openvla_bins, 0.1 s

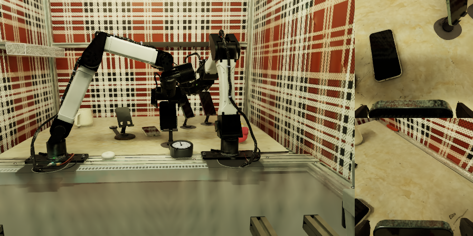R 23 -128 1378, -70 30 64, 62 -17 76, 89. L -41 -55 1138, -5 53 85, 100 -1 6, 89. Camera 338, -1 -98 -21

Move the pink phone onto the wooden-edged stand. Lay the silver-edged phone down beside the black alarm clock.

131 127 125 128 128 128 255 127 125 125 128 128 128 255
